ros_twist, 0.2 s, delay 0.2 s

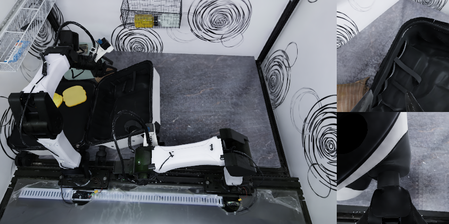R 106 6 167, 73 -3 -68, 9 -99 14, 42. L 427 212 249, 41 -70 -59, -85 -53 4, 45. Camera -176 -43 894, 51 0 -86, 3 -100 2

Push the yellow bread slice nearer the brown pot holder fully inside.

right_twist: {linear: {x: 0.002, y: 0.000, z: -0.001}, angular: {x: 0.00, y: 0.00, z: 0.00}}
right_gripper: {position: 0.036}
left_twist: {linear: {x: 0.000, y: 0.000, z: 0.000}, angular: {x: 0.00, y: 0.00, z: 0.00}}
left_gripper: {position: 0.044}
